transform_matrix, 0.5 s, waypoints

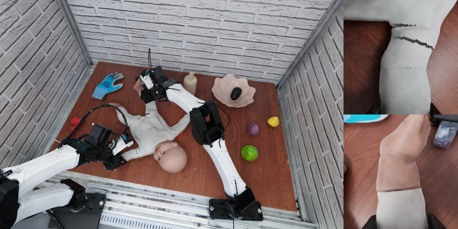R 513 94 68, 38 55 -75, 65 -73 -20, 49. L 178 168 43, 21 -41 -89, -79 -61 10, 43. Camera -118 -47 846, 56 1 -83, 4 -100 2
right matrix: 0.653 0.655 0.380 0.513 0.414 -0.729 0.545 0.094 0.634 -0.199 -0.747 0.068; gripper: 0.049
left matrix: 0.583 -0.786 0.206 0.178 -0.676 -0.610 -0.414 0.168 0.451 0.102 -0.887 0.043; gripper: 0.043

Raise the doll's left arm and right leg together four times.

right matrix: 0.762 0.574 0.300 0.514 0.395 -0.779 0.488 0.083 0.513 -0.253 -0.820 0.036; gripper: 0.042
left matrix: 0.460 -0.854 0.242 0.180 -0.637 -0.508 -0.581 0.149 0.619 0.113 -0.777 0.031; gripper: 0.037
